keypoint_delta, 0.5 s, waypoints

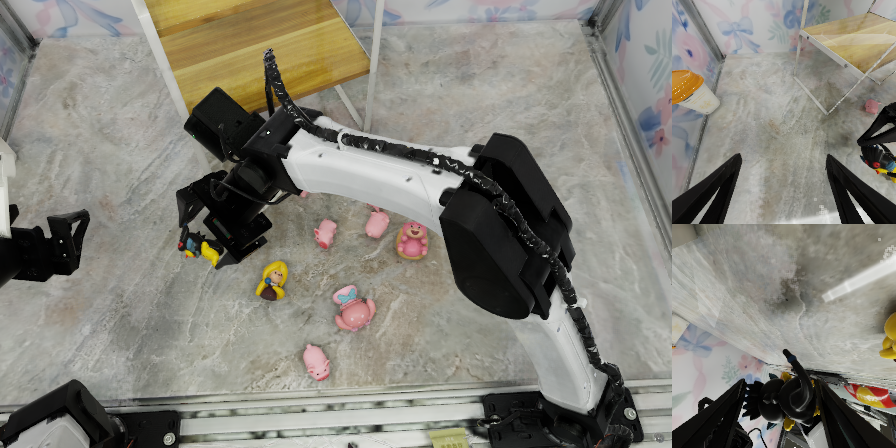R -185 610 278, -60 77 -21, 66 32 -68, 72. L -363 528 275, 8 57 82, 100 0 -10, 92. Camera 701, 0 89 45, 100 0 0

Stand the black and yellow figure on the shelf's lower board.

R568461523462418456447453478 L501500500499501501499501500
